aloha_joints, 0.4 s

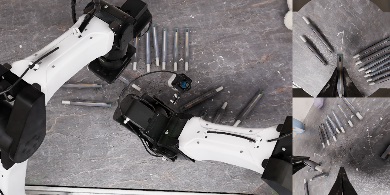R joints 61 105 54 -9 32 90, 273 -1 51, 67 10 -73, -42 -76 -49, 0. L joints -35 122 98 -67 -9 -90, 347 93 76, 7 12 -99, 82 -58 -1, 13. Camera 6 13 838, 33 -1 -94, -2 -100 0
[-0.607, 2.126, 1.706, -1.170, -0.151, -1.566, 0.14, 1.060, 1.831, 0.946, -0.165, 0.562, 1.565, 0.00]

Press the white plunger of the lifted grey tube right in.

[-0.607, 2.126, 1.708, -1.174, -0.153, -1.566, 0.00, 1.060, 1.823, 0.974, -0.175, 0.615, 1.576, 0.00]
